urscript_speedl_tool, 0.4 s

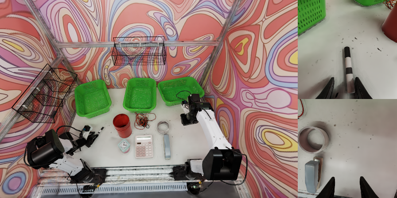R 230 713 394, -5 97 24, 98 1 19, 40. L -410 866 377, 47 51 72, 84 -2 -54, 33. Camera 881, -1 77 64, 100 1 0

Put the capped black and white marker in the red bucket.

speedl(in_tool([0.000, 0.000, 0.000, 0.00, 0.00, 0.00]), a=5) # right
rq_move(143) # right
speedl(in_tool([-0.002, -0.001, 0.003, 0.00, 0.01, 0.00]), a=5) # left
rq_move(158) # left
